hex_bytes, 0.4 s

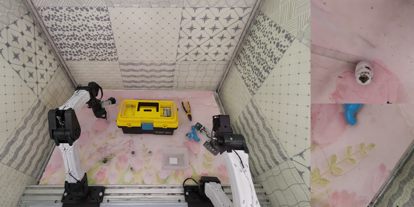R 291 677 327, 20 89 42, 67 -44 60, 54. L -340 791 578, 14 99 10, 50 2 -86, 47. Camera 873, 0 76 65, 100 0 0

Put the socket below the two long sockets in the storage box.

8008008008008008006BA8007FD8037F98027FB7BE
